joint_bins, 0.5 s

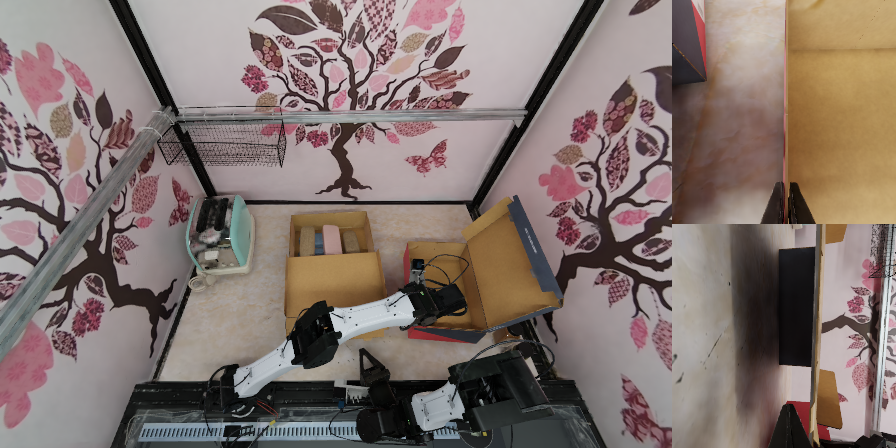R joints 102 96 18 32 76 -44, 106 -38 71, 91 37 -17, 17 4 98, 0. L joints -71 142 134 -60 -37 -60, 281 -186 107, 67 -7 -74, -7 -100 3, 2. Camera -102 31 887, 64 2 -77, 4 -100 0

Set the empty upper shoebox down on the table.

128 128 128 128 128 128 0 128 128 127 129 127 128 0
